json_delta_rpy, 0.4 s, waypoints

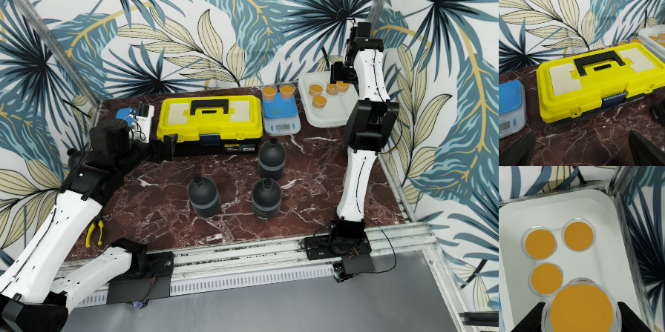R 545 -436 177, 46 -13 -88, -20 -98 3, 63. L 289 184 279, 82 -33 -47, -38 -93 0, 86. Camera -181 -28 852, 51 -4 -86, -10 -99 -2

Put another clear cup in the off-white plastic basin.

{"right": {"position": {"x": 9.0, "y": -11.0, "z": -25.1}, "rotation": {"roll": 1.6, "pitch": 0.5, "yaw": 5.9}, "grip": 0.65}, "left": {"position": {"x": 0.4, "y": 0.5, "z": -0.4}, "rotation": {"roll": 0.1, "pitch": 0.1, "yaw": 0.0}}}
